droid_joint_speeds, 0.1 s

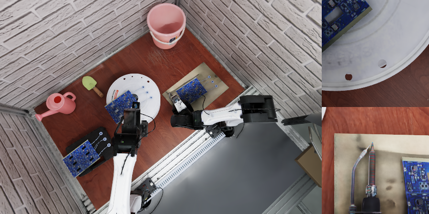R joints 54 84 28 -11 46 45, 249 -176 41, 73 -22 -65, -11 -97 20, 48. L joints -41 90 81 -60 -1 0, 273 72 182, 26 -22 -94, -65 -76 -1, 40. Camera 145 41 918, 17 -14 -98, -63 -78 0

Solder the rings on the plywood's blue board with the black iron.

[0.01, 0.13, -0.02, 0.15, 0.03, 0.05, 0.46, 0.02, -0.02, 0.00, 0.01, 0.04, 0.03, 0.56]
